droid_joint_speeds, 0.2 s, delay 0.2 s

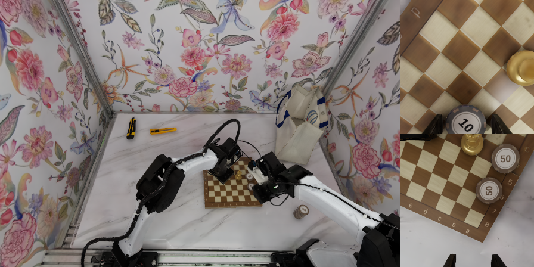R joints 29 74 50 -49 0 2, 228 -174 102, 25 13 -96, 46 -89 0, 36. L joints -46 127 96 -44 0 0, 338 -41 33, 18 -20 -96, -72 -69 1, 49. Camera -123 54 888, 64 1 -77, 1 -100 0

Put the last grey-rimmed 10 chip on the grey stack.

[0.00, 0.00, 0.00, 0.00, 0.00, 0.00, 0.63, 0.00, 0.00, 0.01, 0.00, 0.02, 0.04, 0.51]
